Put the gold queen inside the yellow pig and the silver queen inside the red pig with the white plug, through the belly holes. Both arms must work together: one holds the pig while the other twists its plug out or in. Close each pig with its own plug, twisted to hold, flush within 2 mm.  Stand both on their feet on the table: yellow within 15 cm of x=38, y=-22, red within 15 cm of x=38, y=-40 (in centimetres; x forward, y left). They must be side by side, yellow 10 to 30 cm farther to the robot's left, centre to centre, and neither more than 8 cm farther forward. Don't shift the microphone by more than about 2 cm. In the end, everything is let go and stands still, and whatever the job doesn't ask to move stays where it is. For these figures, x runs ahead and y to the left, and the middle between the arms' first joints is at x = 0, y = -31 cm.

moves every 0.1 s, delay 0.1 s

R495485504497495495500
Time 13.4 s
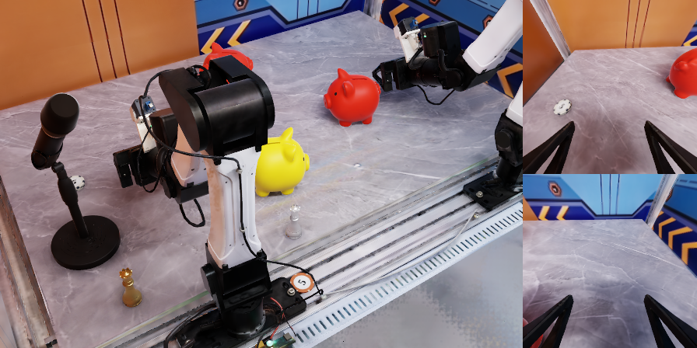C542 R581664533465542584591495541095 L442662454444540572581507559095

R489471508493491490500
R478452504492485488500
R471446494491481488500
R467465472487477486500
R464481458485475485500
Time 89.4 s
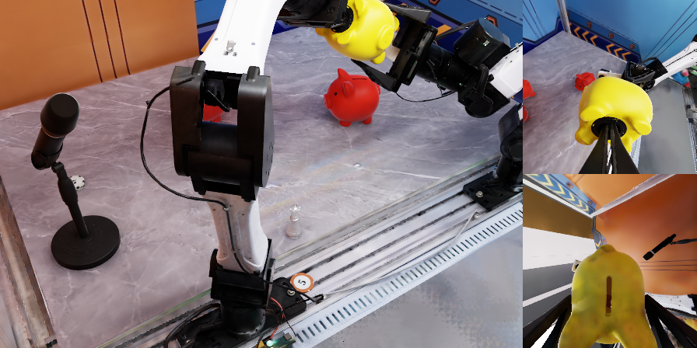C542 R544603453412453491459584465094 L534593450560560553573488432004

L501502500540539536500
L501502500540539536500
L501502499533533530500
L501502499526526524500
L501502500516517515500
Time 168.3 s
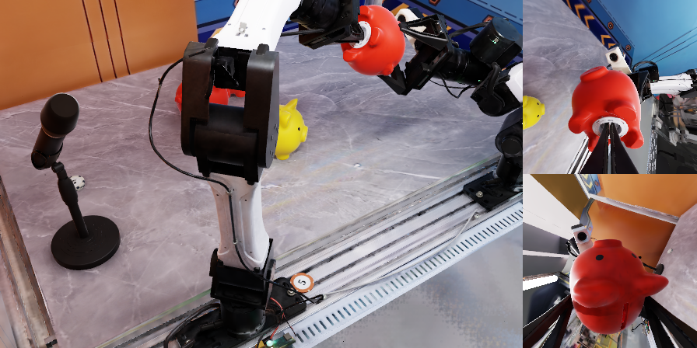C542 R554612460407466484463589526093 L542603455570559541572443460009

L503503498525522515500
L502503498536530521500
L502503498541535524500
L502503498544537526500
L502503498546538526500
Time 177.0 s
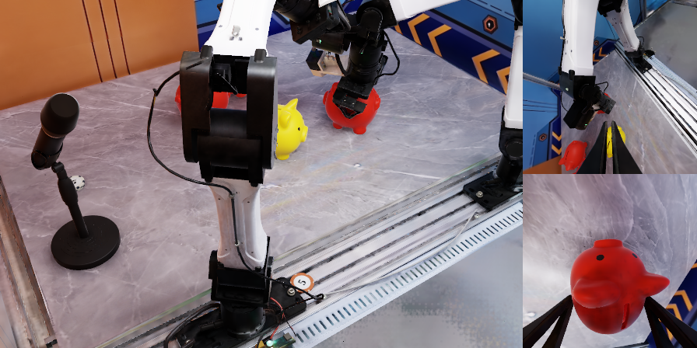C542 R553660496504591541542461582093 L536595448571559539511546412007

hold
hold
R499500499500500500514
hold
hold
R499499500
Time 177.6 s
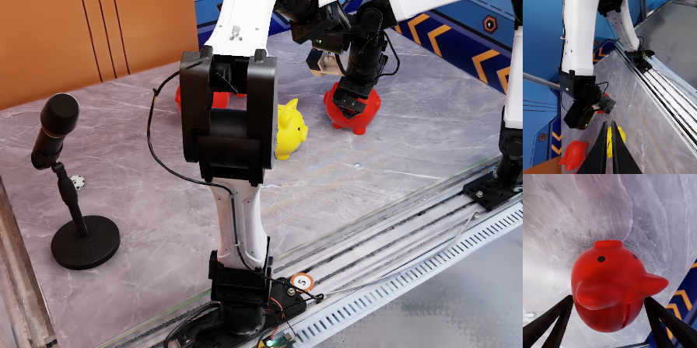C542 R553660496504591542542461582094 L536595448571559539511546412007

R499495498
R498492496
R497482492
R496473489
R497464485
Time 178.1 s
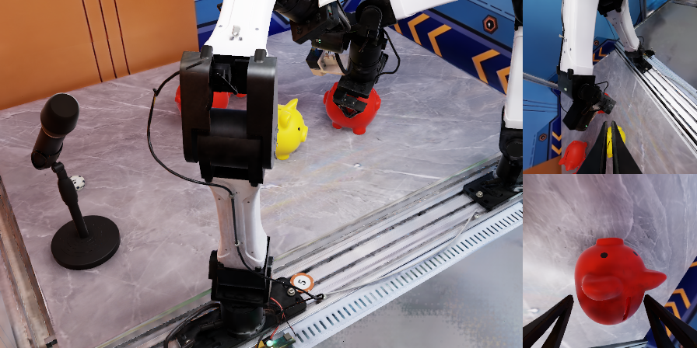C542 R552657494504591541542461582094 L536595448571559539511546412007

R500458483
R503467487
R506478493
R508488497
R505491499
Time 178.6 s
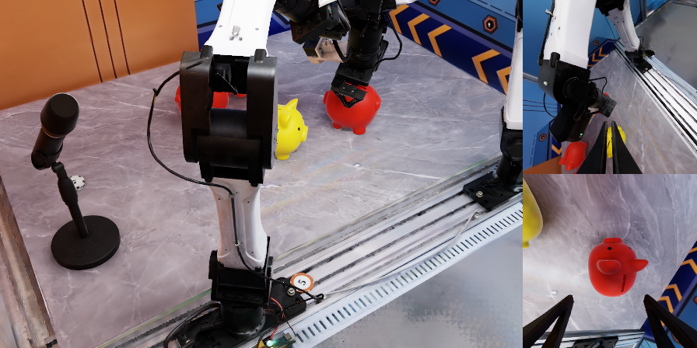C542 R551649490505591541541461582094 L536595448571559539511546412007

R502491500
R501491500501500503500
R500491500501500503500
R500493501
R500497501
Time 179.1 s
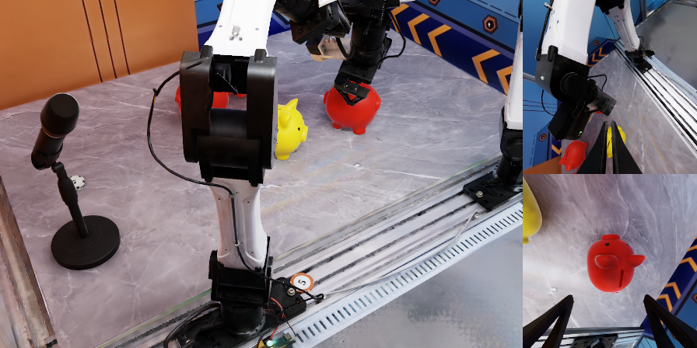C542 R552646490504591541542461582094 L536595448571559539511546412007

hold
hold
hold
hold
hold
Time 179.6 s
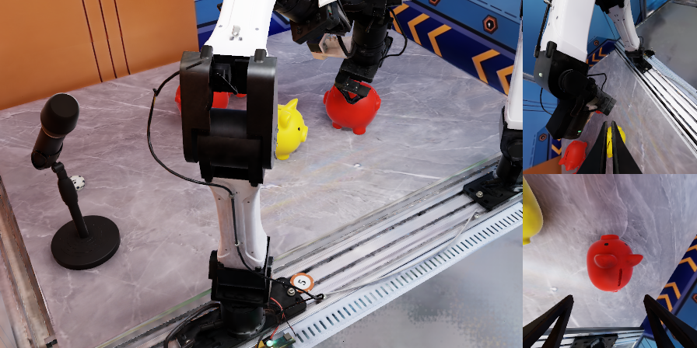C542 R552646490504591541542461582094 L536595448571559539511546412007

hold
hold
hold
hold
hold
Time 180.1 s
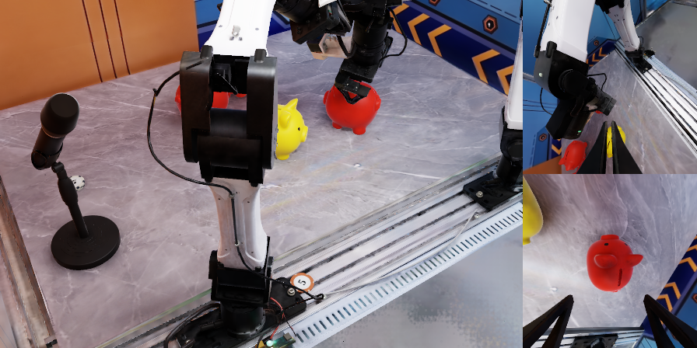C542 R552646490504591541542461582094 L536595448571559539511546412007

hold
hold
hold
hold
hold
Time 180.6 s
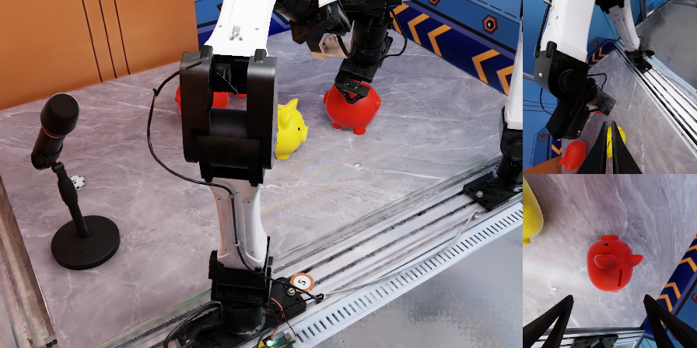C542 R552646490503591542542461582094 L536595448571559539511546412007

done
